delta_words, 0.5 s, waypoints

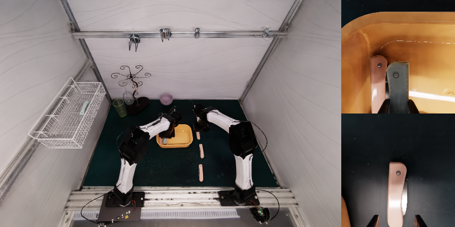R 206 829 533, 0 99 16, 100 0 1, 37. L -35 827 488, -15 96 23, 99 13 9, 20. Camera 879, 0 77 64, 100 0 0

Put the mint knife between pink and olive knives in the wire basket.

R away 1 tipaway 0 close 1 L up 60 near 6 ccw 1 tipright 1 close 5
